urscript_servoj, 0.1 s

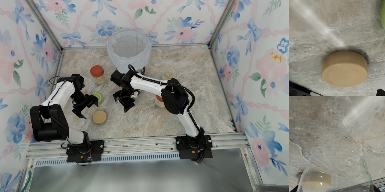R joints 54 126 105 -62 -23 105, 214 101 66, -26 32 -91, -77 -64 0, 78. L joints 2 82 55 -72 11 -47, 189 278 74, -18 -20 -96, 76 -65 -1, 92. Camera -181 -6 938, 47 -3 -88, -5 -100 1
servoj([0.9397, 2.2017, 1.8395, -1.0868, -0.4003, 1.8353]) # right
rq_move(43) # right
servoj([0.0332, 1.4396, 0.9518, -1.2548, 0.1907, -0.8252]) # left
rq_move(4) # left

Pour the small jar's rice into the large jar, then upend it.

servoj([0.9391, 2.2265, 1.8194, -1.0574, -0.4013, 1.8367]) # right
rq_move(74) # right
rq_move(0) # left
